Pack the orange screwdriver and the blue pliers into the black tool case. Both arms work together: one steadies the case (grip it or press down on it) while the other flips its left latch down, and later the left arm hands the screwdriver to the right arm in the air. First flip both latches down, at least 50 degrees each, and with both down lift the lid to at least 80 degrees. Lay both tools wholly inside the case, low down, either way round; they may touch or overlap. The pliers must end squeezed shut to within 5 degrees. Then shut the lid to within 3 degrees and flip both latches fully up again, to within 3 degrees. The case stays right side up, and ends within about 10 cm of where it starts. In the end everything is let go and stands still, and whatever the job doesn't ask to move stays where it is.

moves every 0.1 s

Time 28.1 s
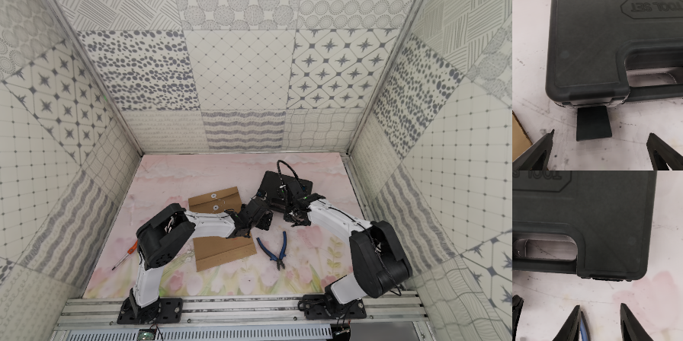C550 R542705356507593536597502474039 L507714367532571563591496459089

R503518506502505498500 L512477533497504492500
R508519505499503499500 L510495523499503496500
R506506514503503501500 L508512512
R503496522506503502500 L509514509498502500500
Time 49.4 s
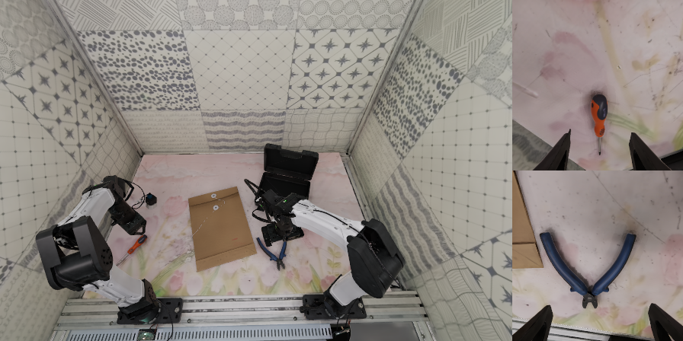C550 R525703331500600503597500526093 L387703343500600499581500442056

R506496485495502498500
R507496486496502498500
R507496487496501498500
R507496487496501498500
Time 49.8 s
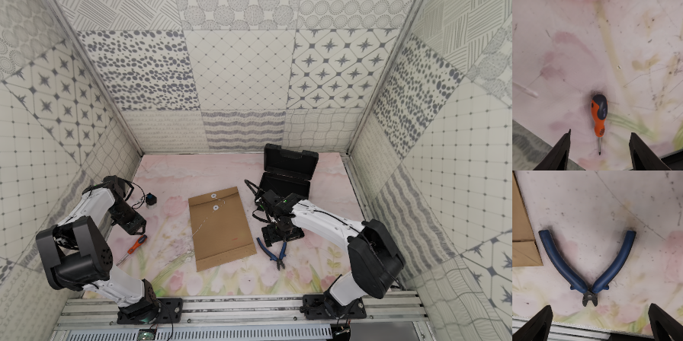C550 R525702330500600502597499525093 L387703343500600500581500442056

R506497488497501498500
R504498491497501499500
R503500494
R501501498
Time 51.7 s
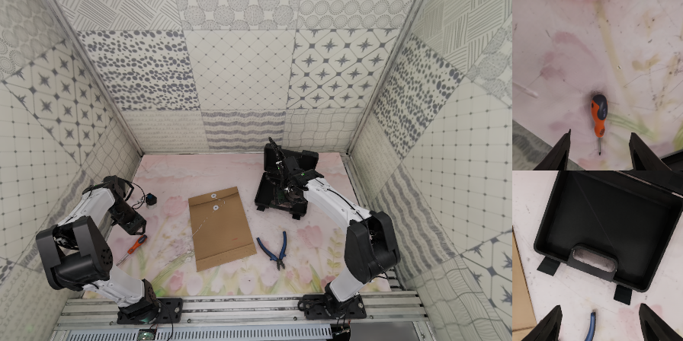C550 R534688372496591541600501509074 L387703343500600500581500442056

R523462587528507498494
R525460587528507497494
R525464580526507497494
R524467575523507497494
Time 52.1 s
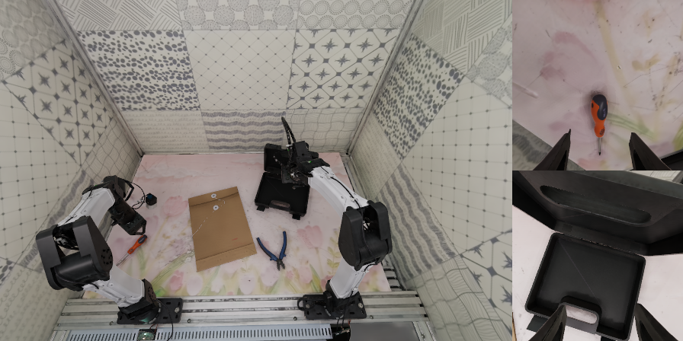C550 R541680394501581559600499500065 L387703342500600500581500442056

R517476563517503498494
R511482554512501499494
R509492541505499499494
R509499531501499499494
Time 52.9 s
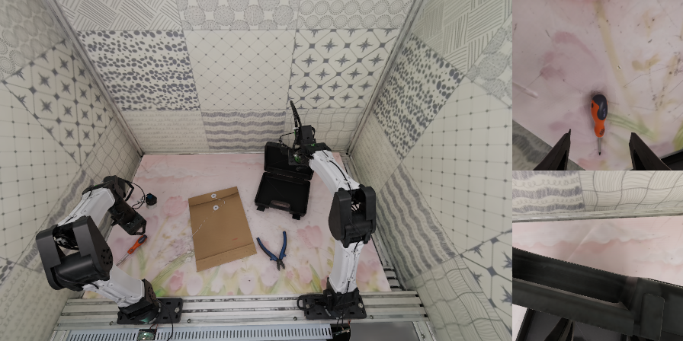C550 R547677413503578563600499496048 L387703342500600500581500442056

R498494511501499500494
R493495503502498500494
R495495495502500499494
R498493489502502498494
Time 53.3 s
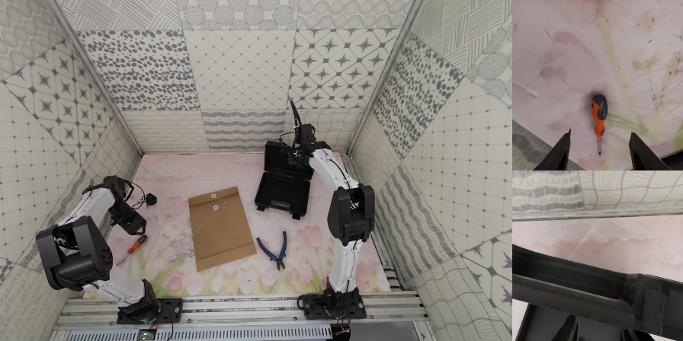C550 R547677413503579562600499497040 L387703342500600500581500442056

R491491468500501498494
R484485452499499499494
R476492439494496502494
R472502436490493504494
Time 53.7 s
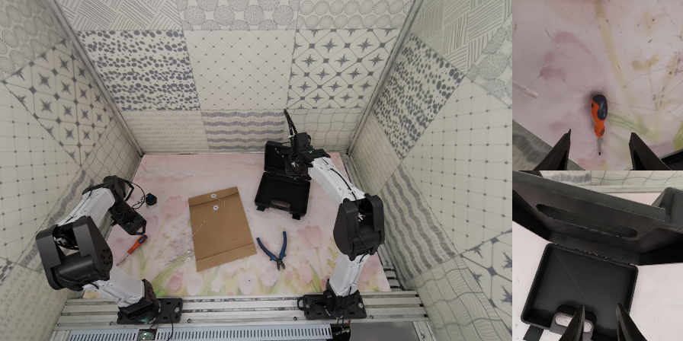C550 R542678396501583555600498500030 L387703342500600500581500442056

R473516435485493503504
R474527433482493503500
R476529431481493501516
R478526430481493501512
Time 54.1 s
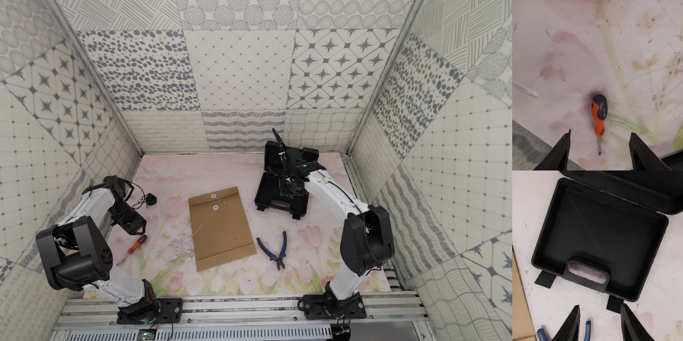C550 R535686376497592540600500508040 L387703342500600500581500442056

R481522429482494500522
R483521429482495500516
R486521428482495498523
R487522428482495497515
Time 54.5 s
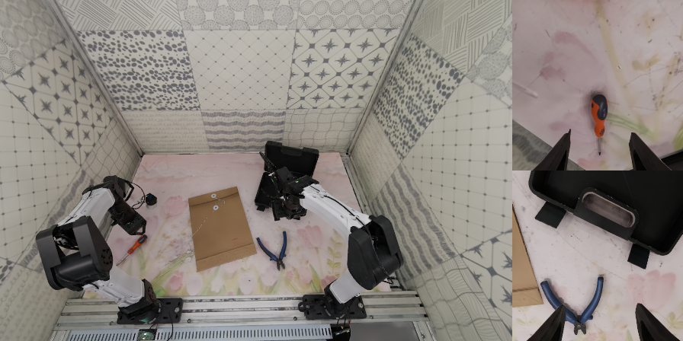C550 R530694352496598520599500516068 L387703342500600500581500442056

R489521432483495497521
R491520436484495496513
R494514452488496497512
R496509467492497498505
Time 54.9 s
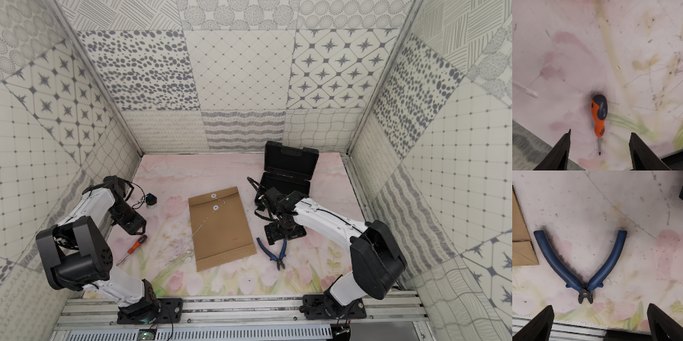C550 R527701330501600501597499525092 L387703342500600500581500442056

R498503483496499499500
R498500493
R499499497
R499498499
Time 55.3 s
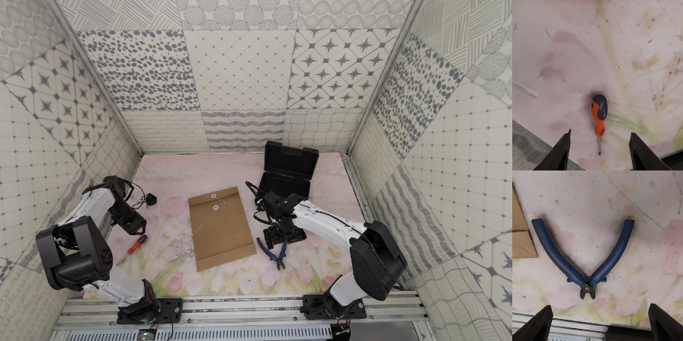C550 R527702328502600499597499525093 L387703342500600500581500442056

R499498499
R499498499
R499498499
hold
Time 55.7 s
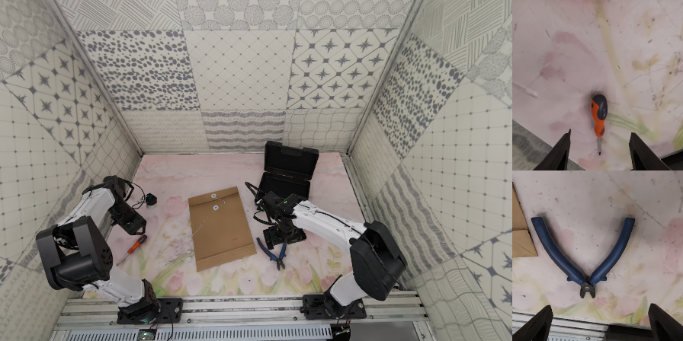C550 R527702327502600499597499525093 L387703342500600500581500442056

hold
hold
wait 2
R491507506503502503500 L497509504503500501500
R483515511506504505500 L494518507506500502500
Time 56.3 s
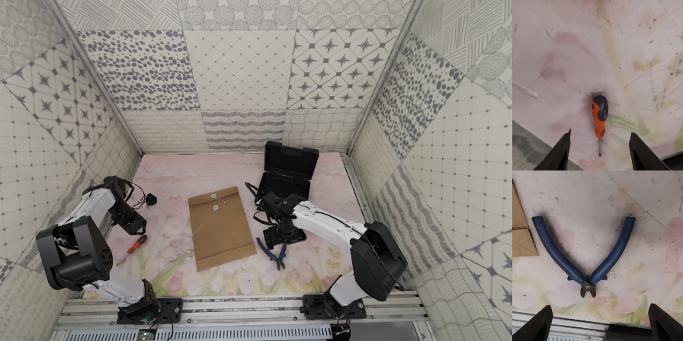C550 R526702328501600500597499525093 L387704343500600500581500442056

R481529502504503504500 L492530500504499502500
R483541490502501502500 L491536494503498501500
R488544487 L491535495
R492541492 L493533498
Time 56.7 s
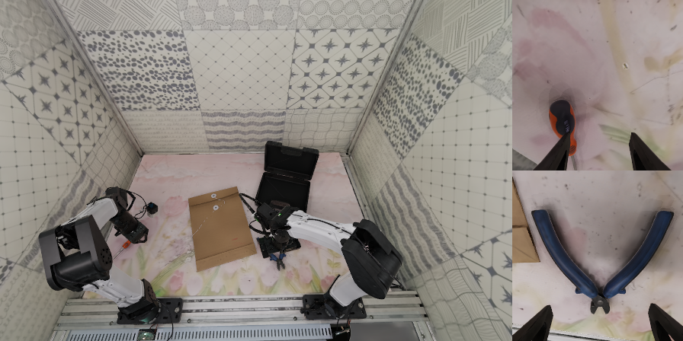C550 R522712323500600501597500525093 L386714339499600501583501444056

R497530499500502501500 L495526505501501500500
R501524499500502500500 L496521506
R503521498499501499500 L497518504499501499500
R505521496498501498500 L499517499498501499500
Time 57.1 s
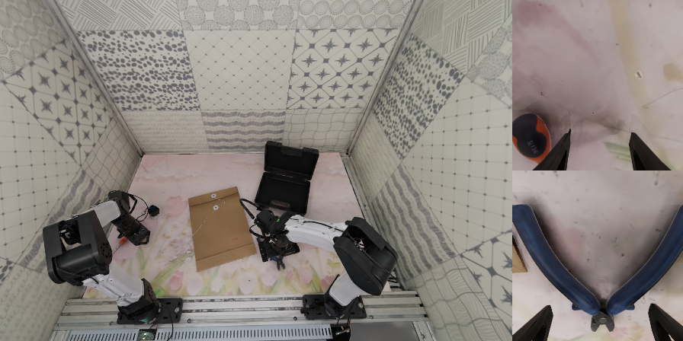C550 R522718322499600501597500524093 L385720340499600502583502444056

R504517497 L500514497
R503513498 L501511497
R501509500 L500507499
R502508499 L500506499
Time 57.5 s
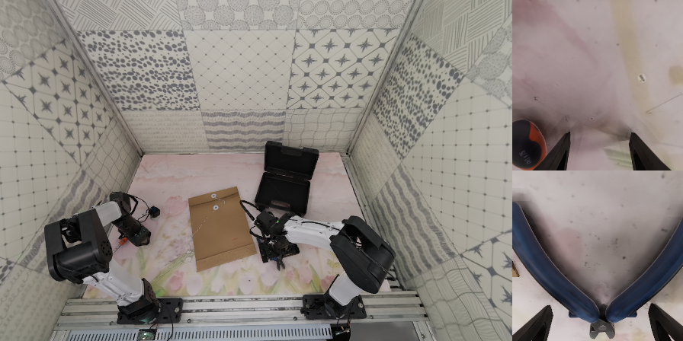C550 R522719322500600500597500524093 L385721340499600501583501444056

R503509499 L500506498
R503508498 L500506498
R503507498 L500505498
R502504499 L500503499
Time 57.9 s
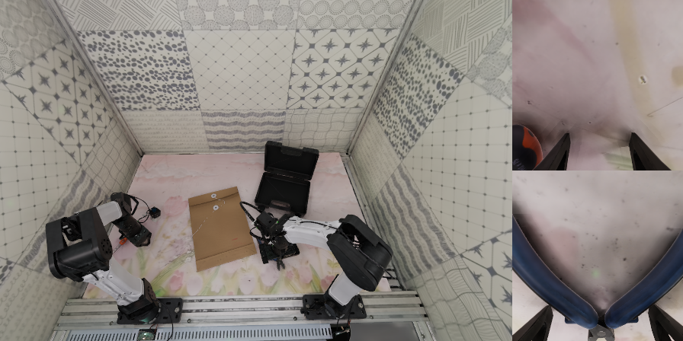C550 R523721322501600499597499524093 L385723339500600500582500443056

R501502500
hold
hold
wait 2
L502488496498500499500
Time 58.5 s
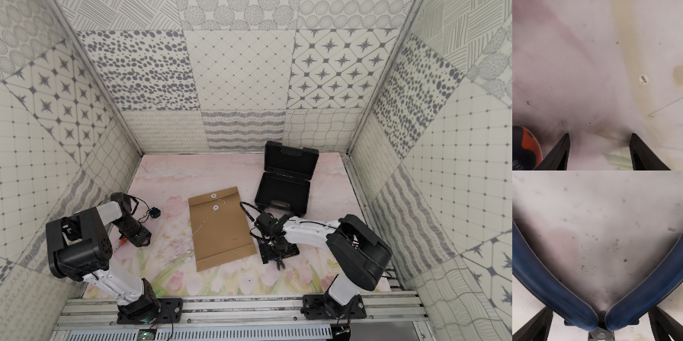C550 R523721322501600499597499524093 L385723339500600499582500443056

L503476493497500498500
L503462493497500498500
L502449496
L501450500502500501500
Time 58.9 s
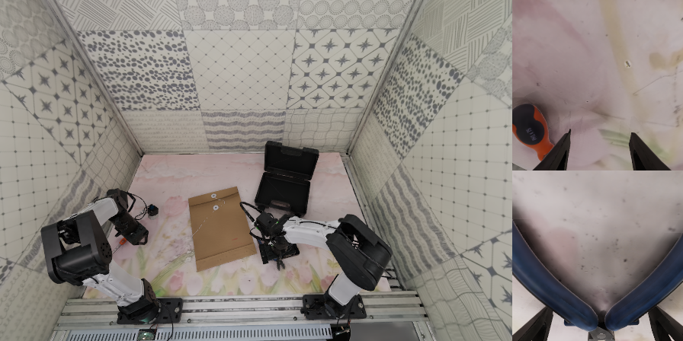C550 R523721322501600499597499524093 L385714338501600497582498443056

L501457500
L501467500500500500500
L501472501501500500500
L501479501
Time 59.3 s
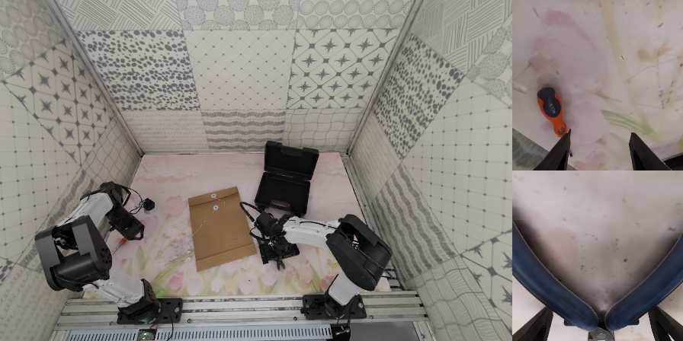C550 R523721322501600499597499524093 L385706339501600498582498443056

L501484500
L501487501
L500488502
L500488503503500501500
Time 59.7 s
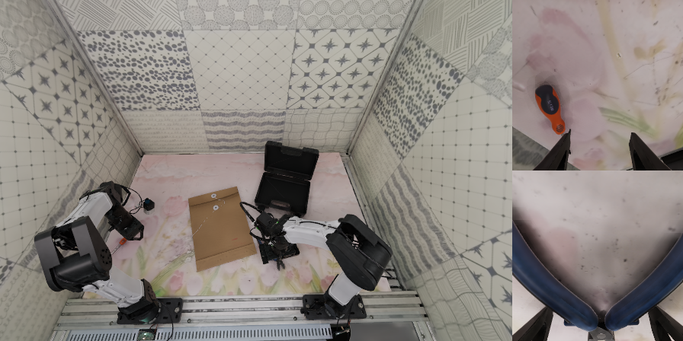C550 R523721322501600499597499524093 L385706338501600497582497443056

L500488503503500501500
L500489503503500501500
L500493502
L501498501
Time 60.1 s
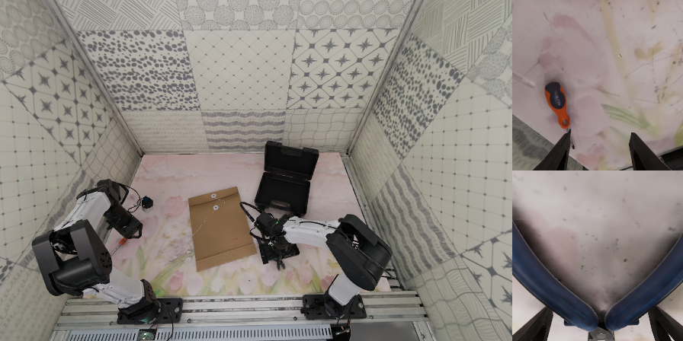C550 R523721322501600499597499524093 L385703339500600500582500443056

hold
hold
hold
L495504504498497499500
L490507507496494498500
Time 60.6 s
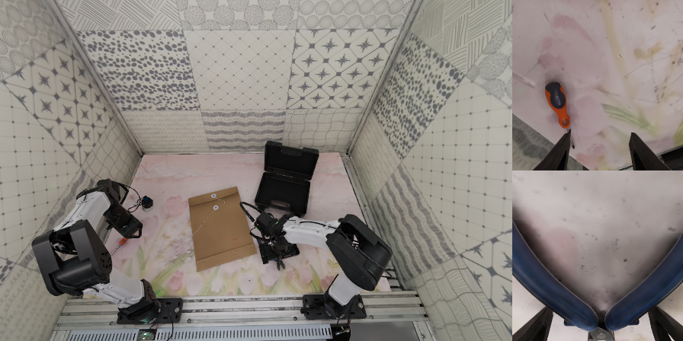C550 R523721322501600499597499524093 L385702340500600500582500443056

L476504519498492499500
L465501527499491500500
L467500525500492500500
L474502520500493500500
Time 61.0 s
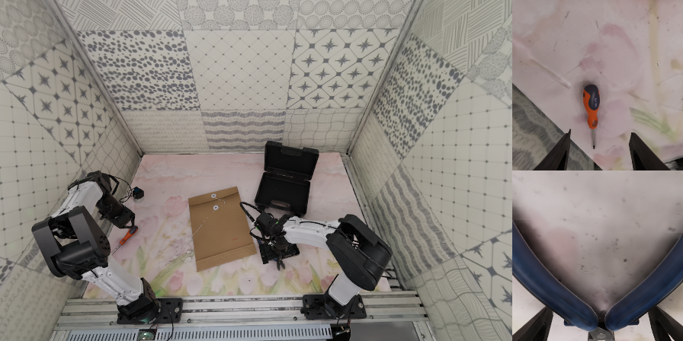C550 R523721322501600499597499524093 L374701349499600502586502450056

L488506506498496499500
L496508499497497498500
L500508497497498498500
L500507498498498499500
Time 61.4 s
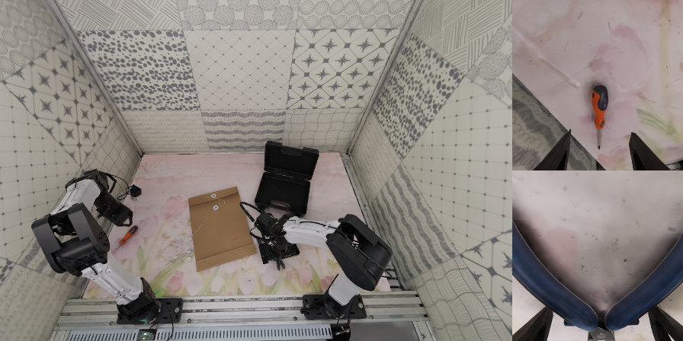C550 R523721322501600499597499524093 L372701350499600501587501451056

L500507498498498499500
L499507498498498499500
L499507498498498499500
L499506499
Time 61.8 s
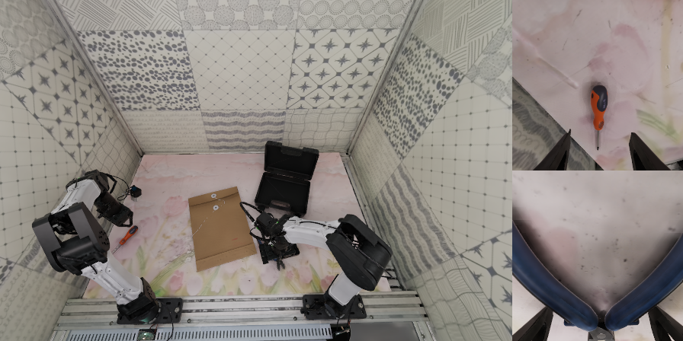C550 R523721322501600499597499524093 L372702349500600500588500452056

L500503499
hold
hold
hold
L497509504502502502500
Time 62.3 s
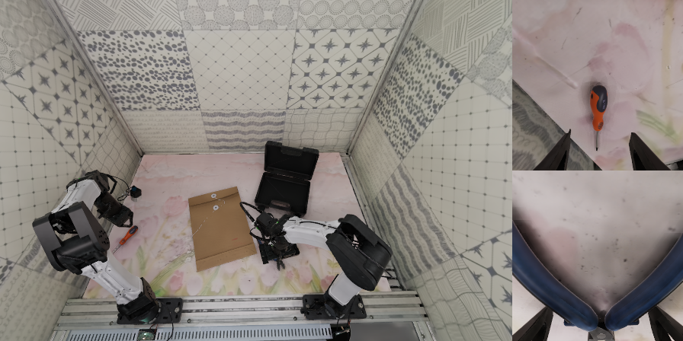C550 R523721322501600499597499524093 L372703349500600500588500453056

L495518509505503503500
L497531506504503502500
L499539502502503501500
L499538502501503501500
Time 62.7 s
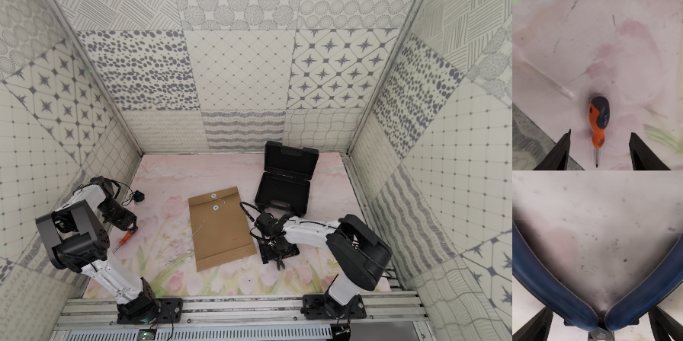C550 R523721322501600499597499524093 L373712349500600500588500453056

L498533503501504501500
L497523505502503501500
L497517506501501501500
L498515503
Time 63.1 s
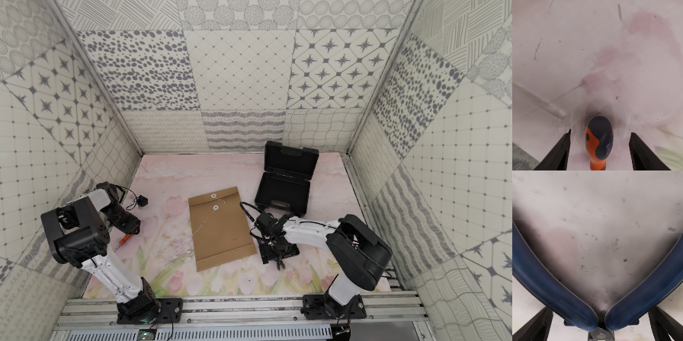C550 R523721322501600499597499524093 L372720349500600500588500452056

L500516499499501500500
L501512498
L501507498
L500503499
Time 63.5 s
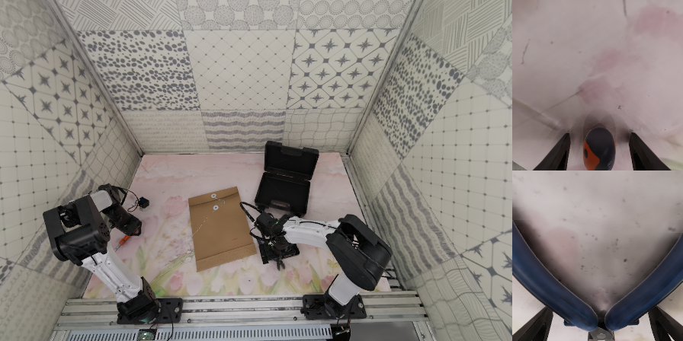C550 R523721322501600499597499524093 L372722349500600500588500452056

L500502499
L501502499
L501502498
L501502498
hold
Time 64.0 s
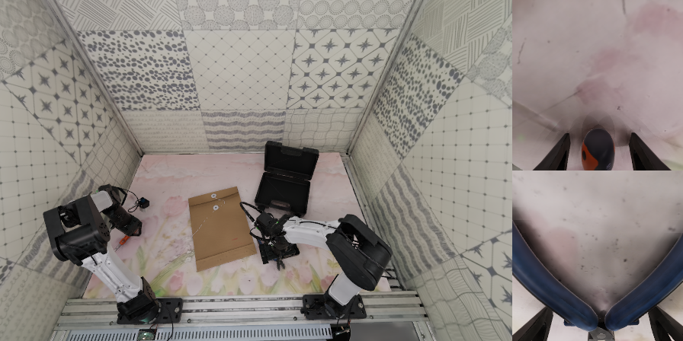C550 R523721322501600499597499524093 L373723349500600499588499452056

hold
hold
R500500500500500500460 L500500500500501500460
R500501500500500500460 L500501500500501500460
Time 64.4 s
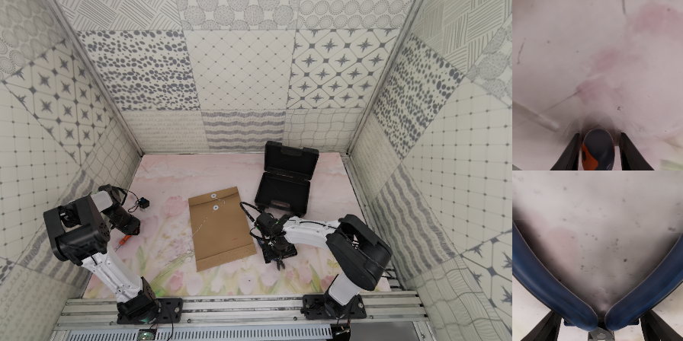C550 R523721322501600499597499524065 L373723349500600500588500452031

R500501500500500500460 L500501500500501500463
R500501500500500500460 L500501500500501500475
R500501500500500500460 L499501500500501500475
R500501500500500500460 L500500500500500500475
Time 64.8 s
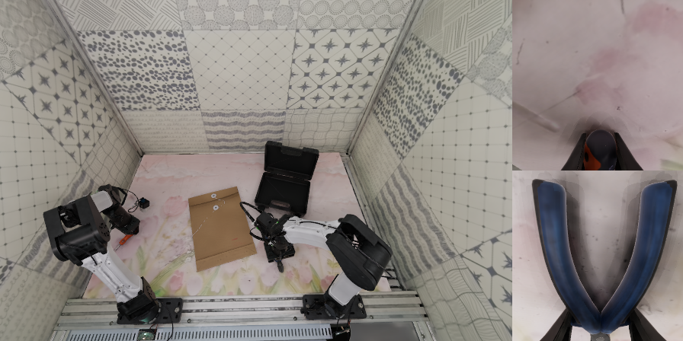C550 R523721322501600499597499524053 L373723349500600500587499451025

R500501500500500500460
hold
R505487496498500498490 L502485496498500499490
R509473492496500496490 L504470492496500498490
R506462494497500497490 L503461494497500499490
R499453500500499500490 L500453500
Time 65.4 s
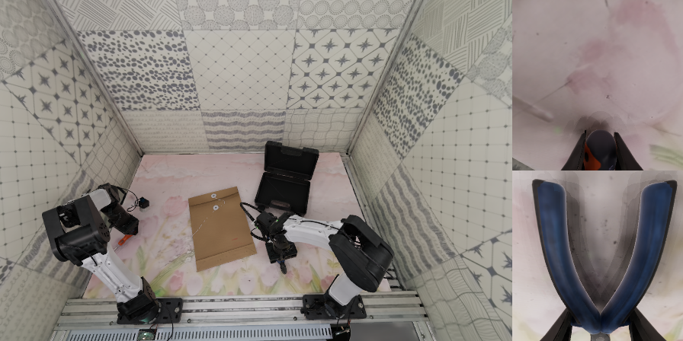C550 R525717320505600496597496524053 L374719347503600496587496451025

R493454507504500503490 L497453504503500502490
R493459507504500504490 L496457505504499502490
R497472504503500503490 L498469503503499502490
R498480502 L499478501
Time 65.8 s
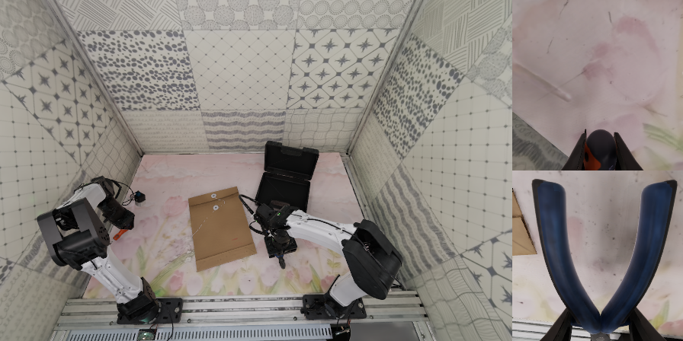C550 R523709321503600498597498524053 L373711349501600498587498451025

R498485502 L500483500
R497486503502500502490 L499483501
R496486504503500502490 L499484502503499502490
R496486505503500503490 L498484502503499502490
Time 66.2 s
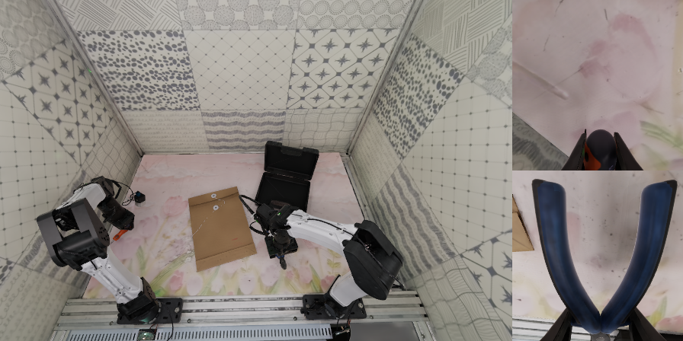C550 R524708321503600497597498524053 L373710348502600497587497451025

R496488505503500503490 L498485503503499502490
R497491503502500502490 L498490503
R499496501 L499496501
hold
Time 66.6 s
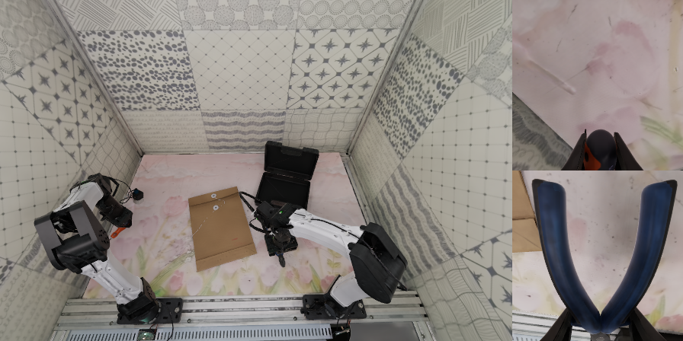C550 R523705322501600499597499524053 L372707349500600500587500451025

hold
hold
hold
R502503515503490499490 L516503508505493494490
R504506529505479497490 L533504517510486489490
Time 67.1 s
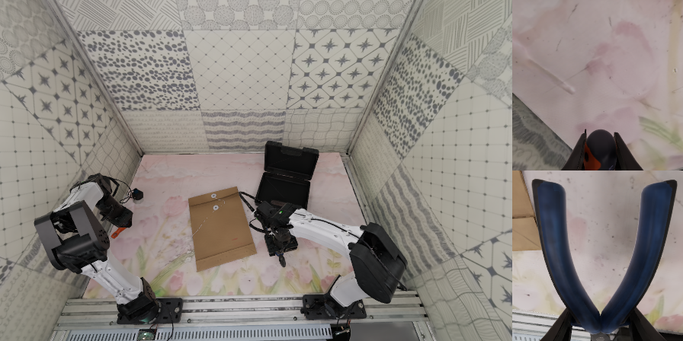C550 R523705322501600499597499525053 L373707349501600500588499452025

R507504550506470496490 L555500522515481483490
R510503565507464495490 L572494525519478479490
R513500577507460495490 L581487526521476477490
R515499582507456494490 L583483528523473476490
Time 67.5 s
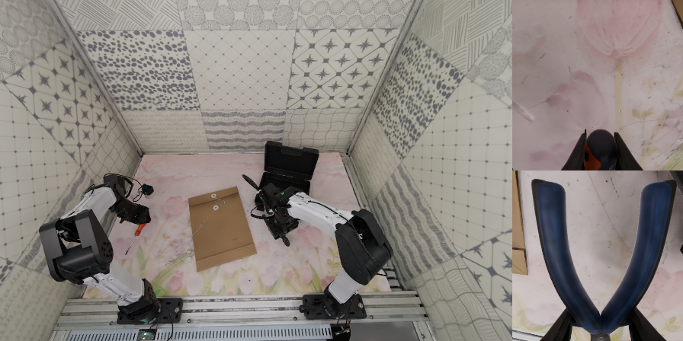C550 R526705343503600505586495551053 L394705354515597518595491470025

R521501579504454492490 L586482527522473474490
R526504574501453490490 L588482525521473472490
R529506572500453489490 L590481524518476468490
R531507572500454488490 L591479524515478465490
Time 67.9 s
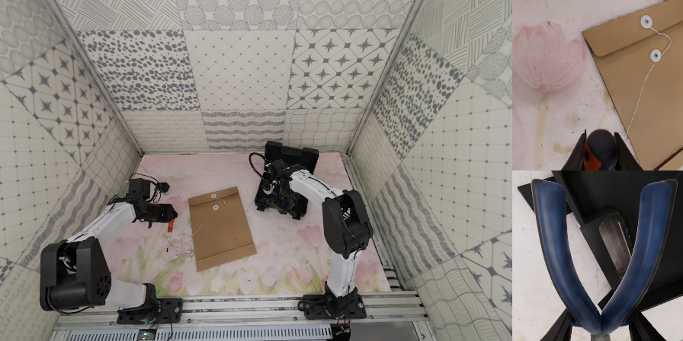C550 R532704366505599511564489576053 L419701357528589536596476485025

R530509575503460489490 L592481523509482462490
R529510578505465491490 L593484522504486459490
R521524557504474493490 L592482519500491457490
R514537537503481495490 L591480516497495455490
